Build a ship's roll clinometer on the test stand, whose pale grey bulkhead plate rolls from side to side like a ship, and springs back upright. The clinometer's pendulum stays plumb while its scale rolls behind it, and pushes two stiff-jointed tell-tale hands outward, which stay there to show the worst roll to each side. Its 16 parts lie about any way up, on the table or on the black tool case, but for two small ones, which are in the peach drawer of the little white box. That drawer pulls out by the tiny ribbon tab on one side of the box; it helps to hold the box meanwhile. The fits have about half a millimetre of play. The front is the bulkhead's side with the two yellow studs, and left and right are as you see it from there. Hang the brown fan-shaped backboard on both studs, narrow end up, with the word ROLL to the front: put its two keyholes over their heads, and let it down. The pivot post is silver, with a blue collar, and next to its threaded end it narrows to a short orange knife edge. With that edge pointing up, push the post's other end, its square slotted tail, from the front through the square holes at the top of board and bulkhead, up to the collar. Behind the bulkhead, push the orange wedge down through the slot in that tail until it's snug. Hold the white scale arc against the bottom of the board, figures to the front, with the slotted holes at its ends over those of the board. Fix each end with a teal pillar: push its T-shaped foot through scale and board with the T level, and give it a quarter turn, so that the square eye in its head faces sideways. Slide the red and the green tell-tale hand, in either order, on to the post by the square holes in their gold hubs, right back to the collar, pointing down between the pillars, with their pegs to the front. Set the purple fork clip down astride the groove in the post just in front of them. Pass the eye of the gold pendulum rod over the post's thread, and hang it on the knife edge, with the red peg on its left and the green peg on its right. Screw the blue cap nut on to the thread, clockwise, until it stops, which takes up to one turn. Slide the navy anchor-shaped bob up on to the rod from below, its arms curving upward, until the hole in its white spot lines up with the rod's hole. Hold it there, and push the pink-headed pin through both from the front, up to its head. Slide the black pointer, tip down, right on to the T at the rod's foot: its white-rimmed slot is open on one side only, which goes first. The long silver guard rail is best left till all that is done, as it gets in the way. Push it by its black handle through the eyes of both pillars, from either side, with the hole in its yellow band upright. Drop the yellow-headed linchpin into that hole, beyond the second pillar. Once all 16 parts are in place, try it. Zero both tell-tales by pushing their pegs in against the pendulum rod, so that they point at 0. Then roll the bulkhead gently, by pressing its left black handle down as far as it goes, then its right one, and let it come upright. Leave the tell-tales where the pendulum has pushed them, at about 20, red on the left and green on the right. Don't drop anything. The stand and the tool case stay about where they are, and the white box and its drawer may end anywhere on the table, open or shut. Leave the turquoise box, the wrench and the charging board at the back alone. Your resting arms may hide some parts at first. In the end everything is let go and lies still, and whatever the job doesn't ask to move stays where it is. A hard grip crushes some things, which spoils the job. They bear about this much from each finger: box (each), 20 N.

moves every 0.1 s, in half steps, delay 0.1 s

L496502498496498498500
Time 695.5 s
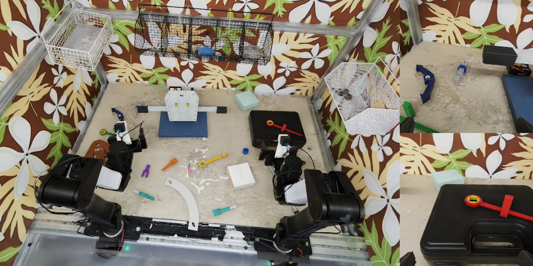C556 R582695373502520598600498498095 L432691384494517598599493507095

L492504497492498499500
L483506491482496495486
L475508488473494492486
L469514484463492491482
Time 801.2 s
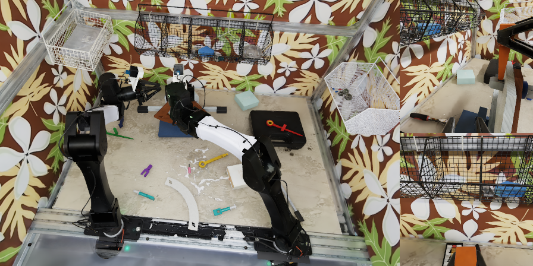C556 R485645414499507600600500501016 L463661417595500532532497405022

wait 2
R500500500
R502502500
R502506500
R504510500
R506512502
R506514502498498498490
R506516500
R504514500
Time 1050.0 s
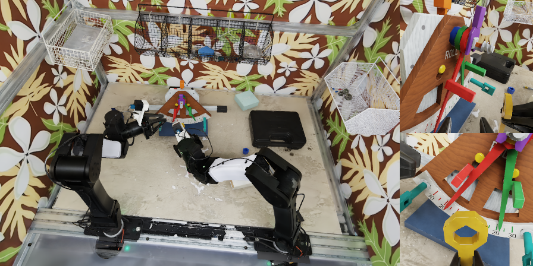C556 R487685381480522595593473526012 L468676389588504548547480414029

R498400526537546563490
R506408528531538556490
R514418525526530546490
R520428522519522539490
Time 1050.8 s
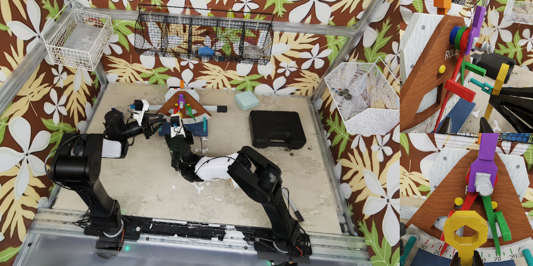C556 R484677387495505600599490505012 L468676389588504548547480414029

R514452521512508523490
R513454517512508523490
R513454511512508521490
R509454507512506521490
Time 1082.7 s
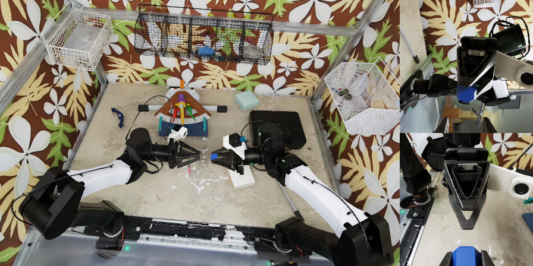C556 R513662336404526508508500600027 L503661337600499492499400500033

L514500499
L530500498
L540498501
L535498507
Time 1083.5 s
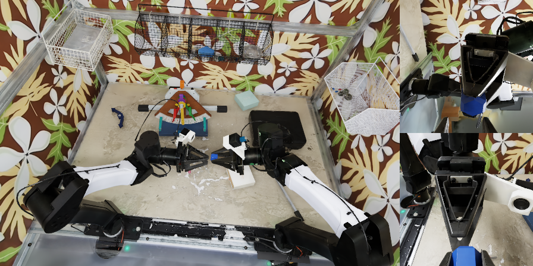C556 R513662337404527508508500600027 L511663335600501491501400502033

L523488514504496496500
L523488512504496496500
L525484512506498496500
L521486510
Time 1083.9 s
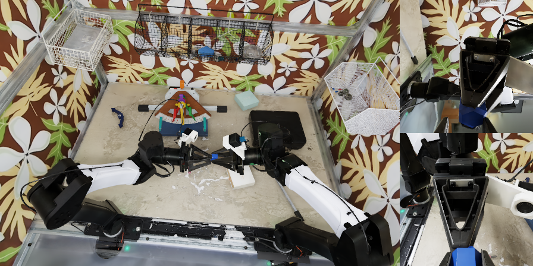C556 R514662337404527509509501600027 L513663335600500492500400502033

L519488509
L515488511
L513488509
L511488511
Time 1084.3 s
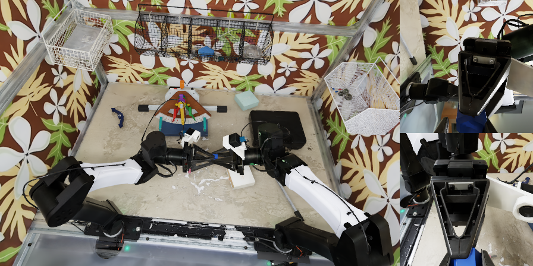C556 R514662337404527509509501600027 L515663335600501492501400502033

L509488511
L509488509
L509488509
L507488507
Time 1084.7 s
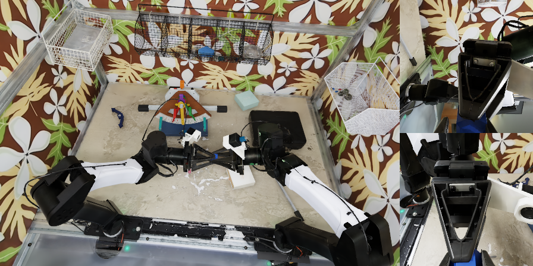C556 R514662337404527509509500600027 L516663336600500493500400502033

L504490504
L502494502
hold
hold
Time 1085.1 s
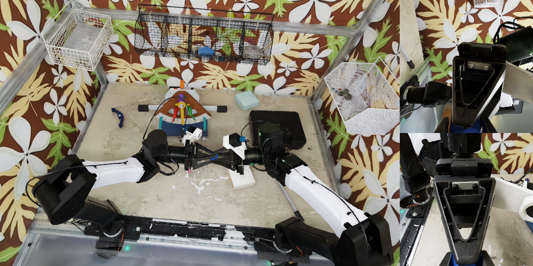C556 R513662337404527508509500600027 L516661336600499493499400500033

hold
hold
L500500500498500500466
L500500500498500500466
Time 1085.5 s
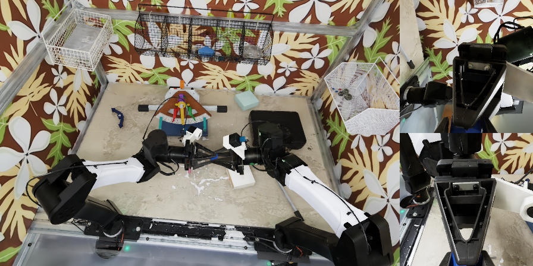C556 R513662337404527508509500600027 L516661336600499493499400500023

L500500500500500500477
L500500500500500500477
L500500500498500500477
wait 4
R500502500500500500514
R500502500500500500512
R500502500500500500510
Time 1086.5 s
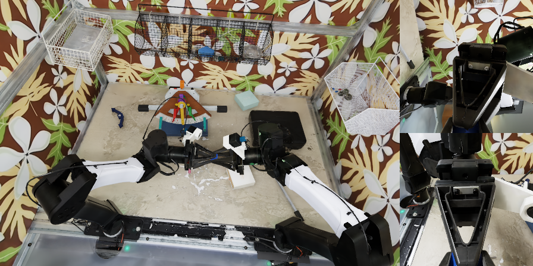C556 R513662337404527508509500600038 L516661336600499493499400500023

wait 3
R500500502
R502500502
R510500501
R518498503
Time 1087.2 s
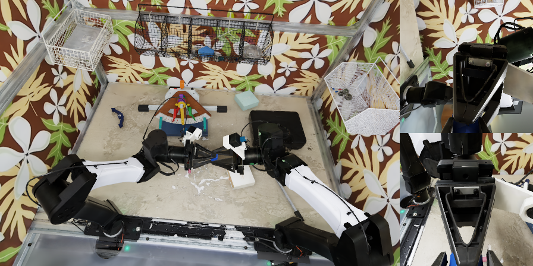C556 R513662336404526508508499600038 L516661336600499493499400501023

R530496500
R538492499
R538492495
R531494489
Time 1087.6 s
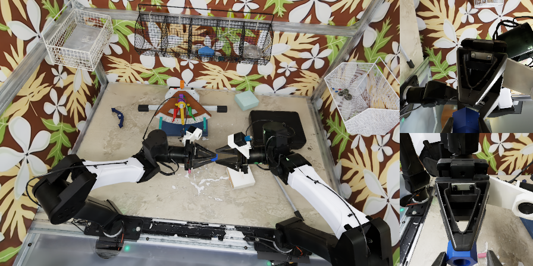C556 R518660337404526509509498600038 L516661336600499493499400501023

R523500488
R521500488494498498500
R521500490494498498500
R521498492
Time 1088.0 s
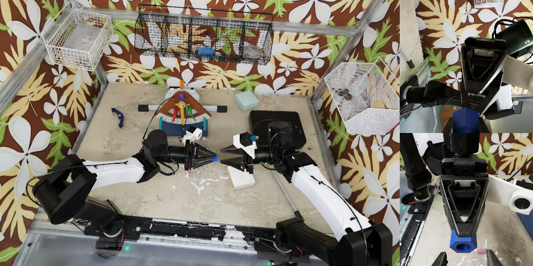C556 R521660337404526509508498600038 L516661336600499493499400501023

R521498492
R517500491
R511500491
R505502494494500500500
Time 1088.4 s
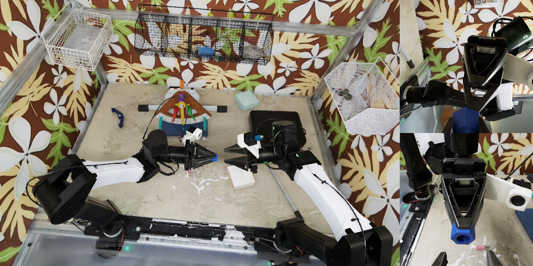C556 R524659336404526508508498600038 L516661336600499493499400501023

R504502496
R504502496
R504502496
R504504498
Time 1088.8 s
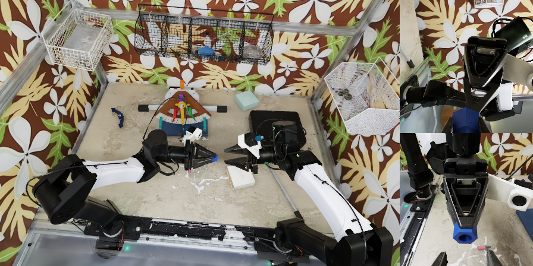C556 R524659336404526508508497600038 L516661336600499493499400501023

R504506498
R502506498
R502504498
R500504498
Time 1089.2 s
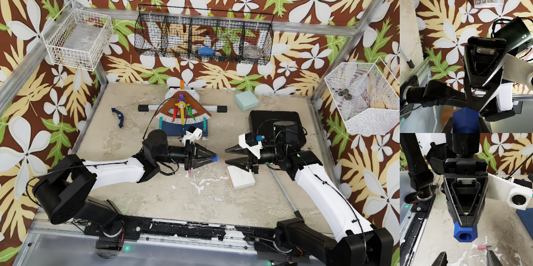C556 R524659336404526508508499600038 L516661336600499493499400501023

hold
hold
hold
R499502516500502502500 L495500506500494500490
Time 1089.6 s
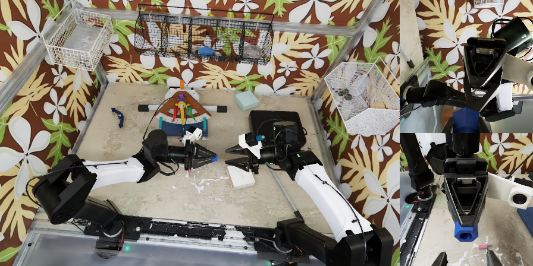C556 R524659336404526508508499600038 L516661336600499493499400501023

R499500534500504504500 L491500515498488498490
R497500562500508506500 L484500525496478496490
R495498587503512510500 L478502530496470494490
R494492595507514511500 L474504530494466495490
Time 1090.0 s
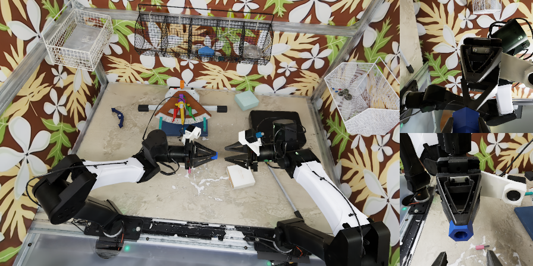C556 R524660342404524510511503599038 L516661339600498500498400501023

R488490597511514513500 L471502532491462493490
R482494600511512513500 L469496539491458491490
R480498594509512513500 L471496534491462493490
R478506594509512513495 L473498532491462493490
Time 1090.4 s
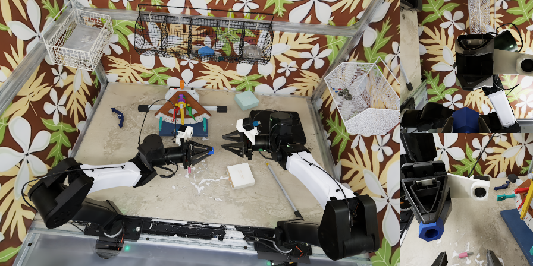C556 R522663355403519515516505599038 L512662344598496519495400503023

R474504594511512515495 L471498532491464493490
R472510599511514515500 L469504535491462491490
R476500574513510511500 L474504526493472493490
R474494574515512513500 L474502524493472493490
